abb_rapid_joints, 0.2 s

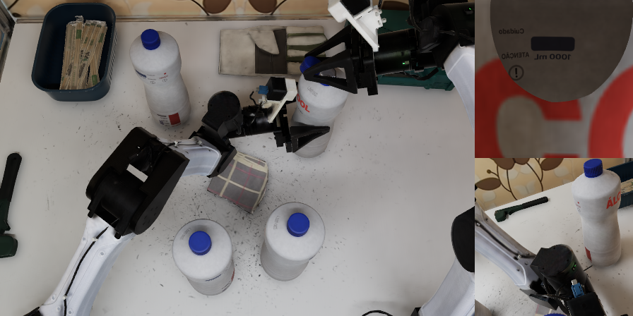R joints 6 110 112 -69 -67 -50, 390 -112 306, 6 94 -35, 95 -16 -27, 30. L joints -36 147 90 69 48 -10, 414 -149 131, 8 -99 14, -100 -8 2, 78. Camera -1 -2 854, 40 1 -92, 0 -100 -1
T_ROB_R: MoveAbsJ [5.5,110.5,111.6,-69.0,-67.3,-49.6], vmax, fine, tool0;
T_ROB_R: g_MoveTo 30.3;
T_ROB_L: MoveAbsJ [-36.2,147.5,89.5,69.3,47.6,-10.0], vmax, fine, tool0;
T_ROB_L: g_MoveTo 78.2;

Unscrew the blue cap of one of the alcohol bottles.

T_ROB_R: MoveAbsJ [5.5,111.0,111.9,-69.0,-67.0,-49.7], vmax, fine, tool0;
T_ROB_R: g_MoveTo 13.2;
T_ROB_L: MoveAbsJ [-36.4,147.2,89.3,69.3,47.4,-10.0], vmax, fine, tool0;
T_ROB_L: g_MoveTo 90.4;
